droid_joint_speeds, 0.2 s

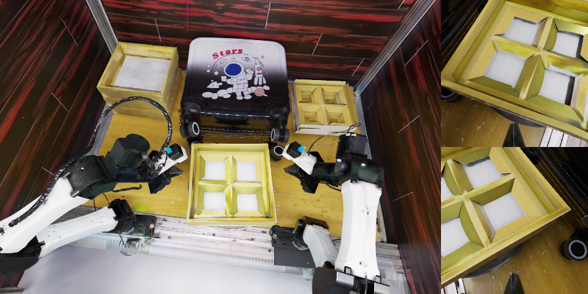R joints -11 52 58 -82 -44 -70, 162 -215 232, 30 65 -70, 90 -43 -1, 0. L joints -49 41 51 -52 13 10, 123 109 242, 31 -69 -66, -90 -43 3, 0. Camera -132 -25 914, 46 3 -89, 8 -100 1

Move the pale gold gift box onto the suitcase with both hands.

[-0.20, 0.05, -0.10, -0.01, 0.05, -0.29, 1.00, 0.01, -0.12, -0.13, -0.06, -0.05, 0.01, 1.00]
